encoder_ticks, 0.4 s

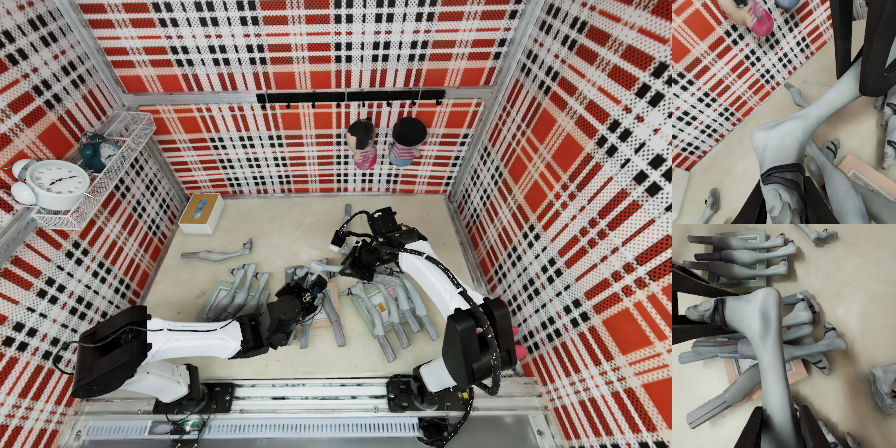R joints 19 84 67 -48 -38 -46, 286 -99 181, 12 68 -72, 96 -26 -8, 27. L joints -66 84 35 28 -46 20, 262 1 171, 91 -32 -26, -41 -72 -56, 22. Camera -128 -83 876, 64 1 -77, -1 -100 -2
2267,3005,2810,1506,1620,1524,27,1296,3004,2443,2368,1530,2276,22

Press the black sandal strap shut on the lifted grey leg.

2269,3007,2810,1509,1622,1524,6,1295,3000,2455,2369,1534,2276,54
